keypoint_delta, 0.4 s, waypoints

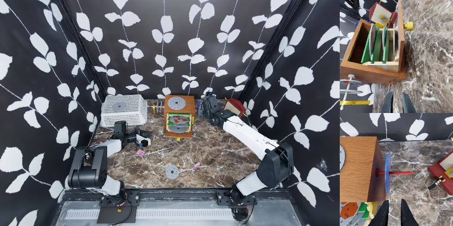R 214 622 539, 3 64 77, 100 1 -5, 19. L -112 730 440, 86 33 40, -4 81 -59, 13. Camera 856, 1 77 64, 100 -1 0

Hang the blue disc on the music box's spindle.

R484520529494501498503501498 L499501501503494501502501495
